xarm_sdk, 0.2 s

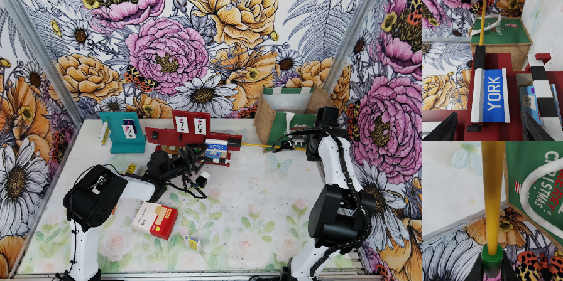R 417 -445 180, 46 -27 -84, 86 -11 51, 17. L 424 -43 156, 54 -84 0, 0 0 -100, 73. Camera -135 -58 885, 65 -1 -76, -1 -100 1
right.set_servo_cartesian([416.9, -444.9, 180.2, 149.1, 10.4, 76.7])
right.set_gripper_position(156)
left.set_servo_cartesian([424.1, -43.3, 155.9, -90.0, 0.3, -147.3])
left.set_gripper_position(657)

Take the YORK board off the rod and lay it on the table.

right.set_servo_cartesian([417.0, -444.9, 180.2, 149.1, 10.4, 76.7])
right.set_gripper_position(32)
left.set_servo_cartesian([424.3, -43.2, 155.7, -90.1, 0.3, -147.3])
left.set_gripper_position(663)
